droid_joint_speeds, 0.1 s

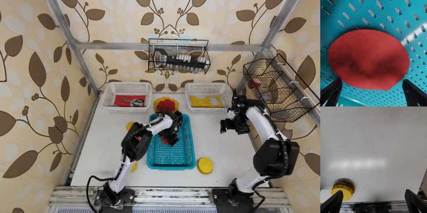R joints -6 97 85 -78 0 -1, 300 -332 151, -1 0 -100, -7 -100 0, 93. L joints -41 130 102 -66 0 5, 315 27 21, -4 4 -100, -73 -68 0, 92. Camera -99 76 900, 62 -1 -79, -1 -100 0

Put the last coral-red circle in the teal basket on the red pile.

[0.00, 0.00, 0.00, 0.00, 0.00, 0.00, 0.00, 0.00, -0.01, 0.00, -0.01, 0.00, 0.00, 0.00]
